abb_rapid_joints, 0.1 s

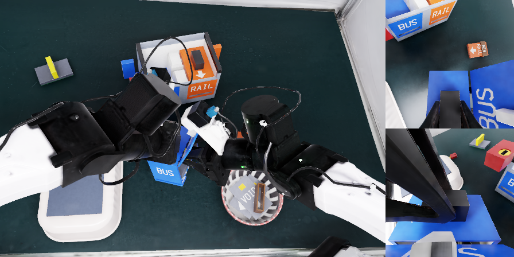R joints 34 70 34 -4 -32 -10, 224 -47 142, 25 80 -55, 89 -41 -21, 24. L joints -55 87 69 -37 -3 -39, 240 -13 175, 38 -44 -81, -32 -89 33, 22. Camera 1 2 714, 43 -10 -90, -5 -99 9
T_ROB_R: MoveAbsJ [33.7,69.6,34.1,-4.3,-31.8,-9.9], vmax, fine, tool0;
T_ROB_R: g_MoveTo 24.0;
T_ROB_L: MoveAbsJ [-54.8,86.7,69.3,-36.8,-3.2,-38.8], vmax, fine, tool0;
T_ROB_L: g_MoveTo 22.0;

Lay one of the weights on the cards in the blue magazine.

T_ROB_R: MoveAbsJ [29.5,63.5,33.3,-11.9,-35.0,-13.1], vmax, fine, tool0;
T_ROB_L: MoveAbsJ [-54.8,86.6,69.1,-35.9,-3.5,-38.8], vmax, fine, tool0;
T_ROB_L: g_MoveTo 0.0;
